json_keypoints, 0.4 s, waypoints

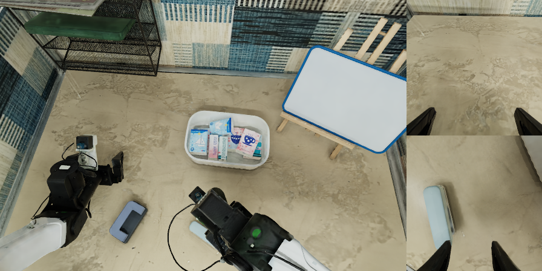R 224 -46 99, 25 11 -96, 76 -64 13, 51. L 391 310 59, 86 0 -51, 0 -100 0, 93. Camera 145 -3 762, 42 4 -91, 8 -100 -1
{"right": {"points": [193.2, -59.4, 214.4, 196.6, -23.7, 94.6, 250.6, -68.7, 103.6]}, "left": {"points": [287.7, 309.7, 120.0, 390.9, 253.3, 58.7, 390.8, 366.0, 58.4]}}

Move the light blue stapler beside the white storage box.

{"right": {"points": [188.2, -25.4, 196.8, 166.4, 7.1, 78.1, 227.0, -27.4, 78.0]}}
